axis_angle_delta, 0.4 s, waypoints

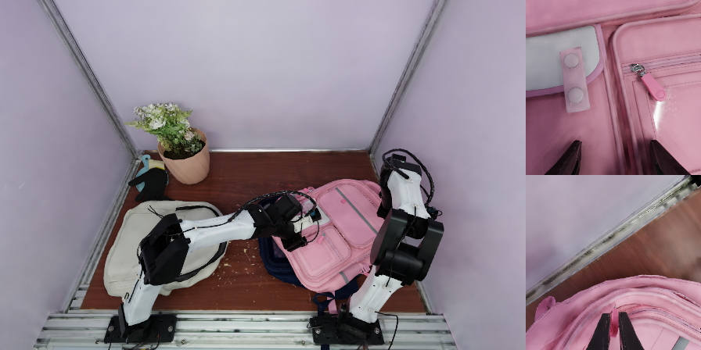R 301 -494 143, -10 -40 -91, -84 53 -13, 6. L 264 -185 100, 19 -59 -79, -96 -28 -1, 57. Camera -120 -71 876, 64 2 -77, 1 -100 -1

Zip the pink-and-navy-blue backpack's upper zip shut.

right position: 4.9 -1.2 0.3; rotation: -0.05 0.00 1.00 21.2; gripper: 0.0
left position: -0.8 1.5 -2.4; rotation: 0.84 0.54 0.00 5.5; gripper: 5.6
